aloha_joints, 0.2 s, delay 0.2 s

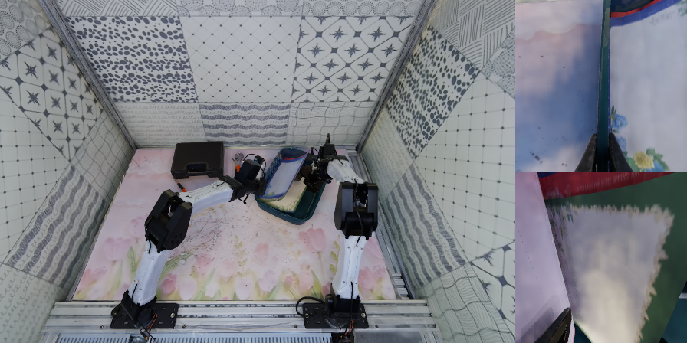R joints -3 125 98 -46 -31 31, 486 -240 54, 26 50 -83, -42 -71 -56, 60. L joints -39 132 101 -14 -3 -18, 477 -74 63, 57 -42 -71, -41 -89 20, 8. Camera -110 -59 890, 62 0 -78, 0 -100 0
[-0.688, 2.297, 1.763, -0.240, -0.059, -0.309, 0.09, -0.057, 2.183, 1.714, -0.804, -0.538, 0.541, 0.64]

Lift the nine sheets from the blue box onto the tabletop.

[-0.688, 2.297, 1.763, -0.240, -0.059, -0.309, 0.04, -0.033, 2.236, 1.839, -1.059, -0.210, 0.482, 0.49]
